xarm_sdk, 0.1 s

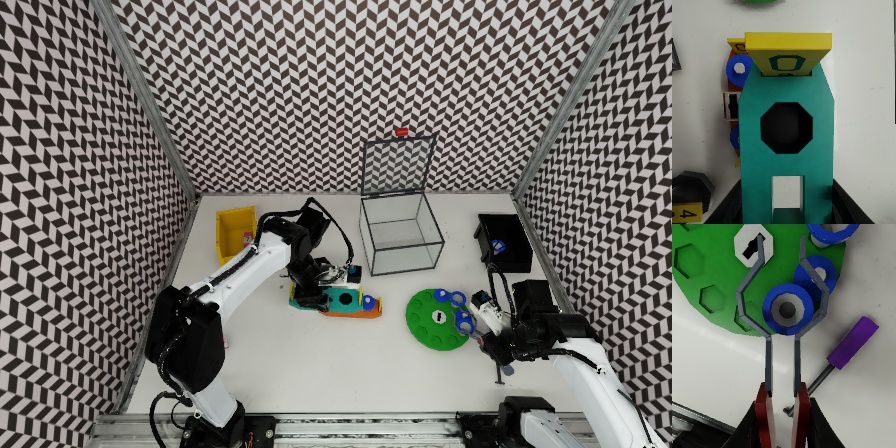R 166 -286 95, 25 13 -96, 47 -88 0, 28. L 259 93 153, -9 -36 -93, -99 8 6, 56. Camera -117 62 886, 63 1 -77, 0 -100 -1
right.set_servo_cartesian([165.6, -285.6, 95.4, 180.0, -16.2, 27.8])
right.set_gripper_position(255)
left.set_servo_cartesian([258.9, 93.3, 152.5, 176.3, -21.4, -93.4])
left.set_gripper_position(505)

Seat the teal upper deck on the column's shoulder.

right.set_servo_cartesian([165.6, -285.5, 95.4, 180.1, -16.3, 27.9])
right.set_gripper_position(258)
left.set_servo_cartesian([288.4, 60.5, 148.1, 178.9, -21.6, -92.9])
left.set_gripper_position(405)
